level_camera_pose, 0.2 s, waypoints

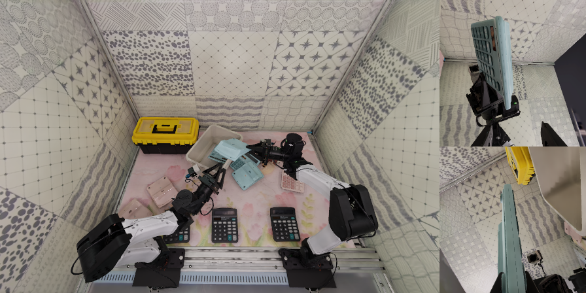R 128 616 494, -96 8 28, -5 91 -42, 17. L 5 598 379, 59 -25 77, -26 -96 -11, 46. Camera 883, 0 77 64, 100 0 0
R532654373404508528495591458017 L501650345559475577474404489046

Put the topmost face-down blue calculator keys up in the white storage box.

R532654373404508528495591458000 L501650345559476577474404489048
